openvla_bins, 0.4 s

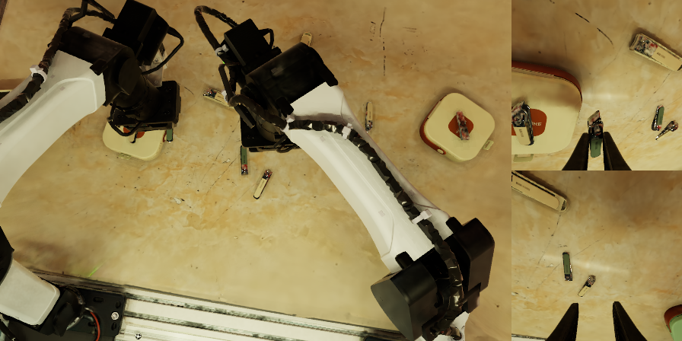R 29 -53 680, -1 17 99, 100 -6 2, 32. L -152 -85 724, 19 21 96, 98 -4 -19, 12. Camera 767, 0 -18 -98

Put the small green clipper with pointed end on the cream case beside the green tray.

110 133 138 128 128 128 93 106 128 139 128 131 139 0
